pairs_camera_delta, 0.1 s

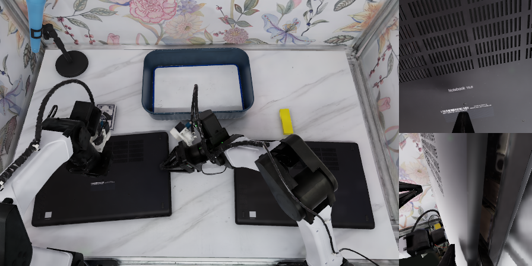R -96 99 868, -88 39 28, 42 38 82, 20. L -274 106 824, 0 44 90, 99 13 -6, 0. Camera 862, 0 -43 -90

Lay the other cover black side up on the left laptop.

R: position x=+6 y=-1 z=-6 rotation rx=-0.2 ry=-1.7 rz=-0.2 grip=-1 | L: position x=+0 y=+0 z=+0
